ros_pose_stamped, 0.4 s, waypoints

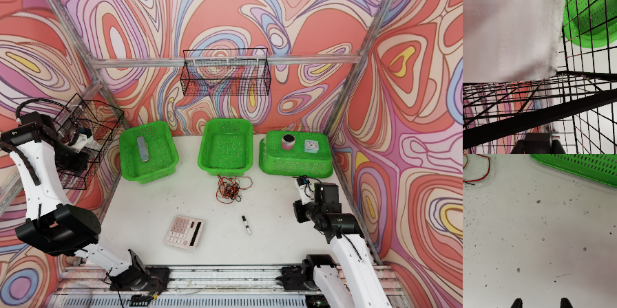R 220 -281 148, 62 15 -77, 25 -97 1, 27. L 300 497 304, 33 21 -92, -15 -95 -27, 19. Camera -122 -52 853, 65 3 -76, 0 -100 -3
right_pose: {position: {x: 0.2203, y: -0.2815, z: 0.1475}, orientation: {x: -0.934, y: -0.119, z: -0.336, w: 0.039}}
right_gripper: {position: 0.0269}
left_pose: {position: {x: 0.3000, y: 0.4970, z: 0.3041}, orientation: {x: -0.975, y: 0.097, z: -0.156, w: 0.123}}
left_gripper: {position: 0.0188}

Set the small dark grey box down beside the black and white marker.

right_pose: {position: {x: 0.2202, y: -0.2815, z: 0.1473}, orientation: {x: -0.934, y: -0.119, z: -0.335, w: 0.039}}
right_gripper: {position: 0.0257}
left_pose: {position: {x: 0.2987, y: 0.4726, z: 0.3677}, orientation: {x: -0.960, y: 0.086, z: -0.229, w: 0.138}}
left_gripper: {position: 0.0141}
